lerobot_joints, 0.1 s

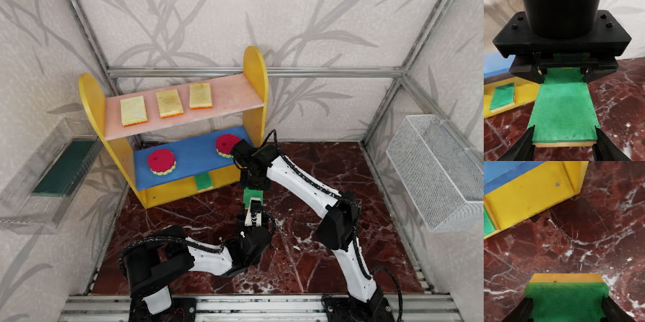R joints 45 129 129 -75 12 48, 375 15 153, 32 3 -95, -7 -100 -6, 56. L joints -65 98 37 43 -60 -12, 290 22 145, 98 -7 -17, -8 -99 -7, 56. Camera -116 60 879, 64 0 -77, 0 -100 0
{"right_j1.pos": 44.6, "right_j2.pos": 129.0, "right_j3.pos": 129.0, "right_j4.pos": -74.9, "right_j5.pos": 11.9, "right_j6.pos": 47.6, "right_grip.pos": 60, "left_j1.pos": -65.2, "left_j2.pos": 97.9, "left_j3.pos": 37.0, "left_j4.pos": 42.5, "left_j5.pos": -60.3, "left_j6.pos": -11.6, "left_grip.pos": 60}

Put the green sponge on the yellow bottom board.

{"right_j1.pos": 44.6, "right_j2.pos": 128.9, "right_j3.pos": 128.8, "right_j4.pos": -74.8, "right_j5.pos": 11.9, "right_j6.pos": 47.6, "right_grip.pos": 48, "left_j1.pos": -65.2, "left_j2.pos": 97.9, "left_j3.pos": 37.0, "left_j4.pos": 42.5, "left_j5.pos": -60.3, "left_j6.pos": -11.6, "left_grip.pos": 48}
